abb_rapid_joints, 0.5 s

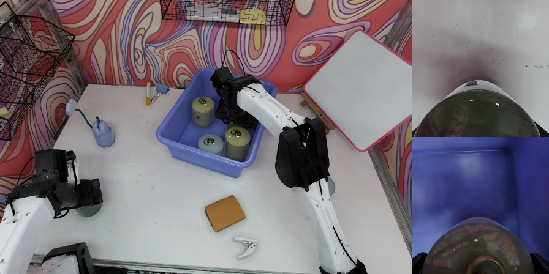R joints 31 143 134 -64 21 48, 508 -78 75, 44 -18 -88, -37 -93 1, 93. L joints 17 48 27 -40 -1 1, 199 363 61, 44 14 -89, 29 -96 0, 80. Camera -123 -3 736, 64 4 -77, 6 -100 0
T_ROB_R: MoveAbsJ [30.5,143.2,134.1,-63.5,21.5,47.8], vmax, fine, tool0;
T_ROB_R: g_MoveTo 93.1;
T_ROB_L: MoveAbsJ [16.8,48.4,26.6,-40.3,-0.6,0.7], vmax, fine, tool0;
T_ROB_L: g_MoveTo 79.5;

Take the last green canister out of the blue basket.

T_ROB_R: MoveAbsJ [31.0,142.7,137.2,-66.0,23.2,47.7], vmax, fine, tool0;
T_ROB_R: g_MoveTo 68.2;
T_ROB_L: MoveAbsJ [16.5,48.0,31.0,-45.3,-0.7,0.4], vmax, fine, tool0;
T_ROB_L: g_MoveTo 93.3;
